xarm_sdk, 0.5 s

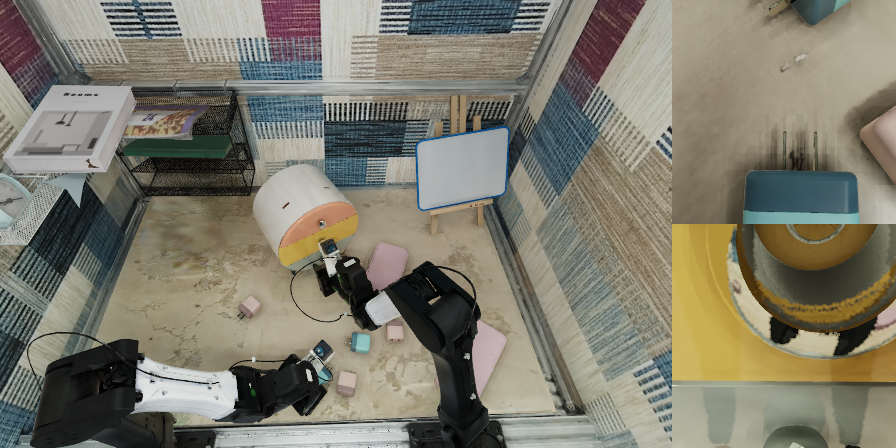R 426 -30 49, 80 45 -39, 49 -87 0, 50. L 135 -5 22, 43 -46 -77, -74 -67 -1, 61. Camera -112 -45 889, 63 -2 -78, -3 -100 0
right.set_servo_cartesian([425.7, -30.0, 49.1, 179.9, -67.2, 29.5])
right.set_gripper_position(476)
left.set_servo_cartesian([135.4, -4.9, 22.1, -179.0, -39.3, -48.4])
left.set_gripper_position(582)

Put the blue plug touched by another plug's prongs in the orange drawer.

right.set_servo_cartesian([372.1, -64.0, 130.8, 179.1, -69.0, 29.8])
right.set_gripper_position(475)
left.set_servo_cartesian([134.6, -11.5, 14.8, -180.0, -39.3, -48.3])
left.set_gripper_position(195)
